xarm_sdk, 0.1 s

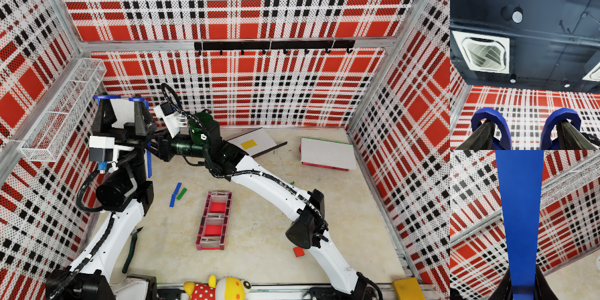R 326 280 402, 15 99 0, 87 -14 -47, 16. L 277 267 580, 40 -5 91, -12 -99 0, 64. Camera -112 57 890, 63 0 -77, -1 -100 -1
right.set_servo_cartesian([326.1, 280.5, 401.9, -90.1, -62.2, -8.7])
right.set_gripper_position(150)
left.set_servo_cartesian([276.5, 267.3, 579.7, -0.2, -23.9, 172.9])
left.set_gripper_position(605)

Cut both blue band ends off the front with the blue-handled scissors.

right.set_servo_cartesian([346.0, 278.4, 376.7, -94.9, -60.5, -6.0])
right.set_gripper_position(0)
left.set_gripper_position(612)
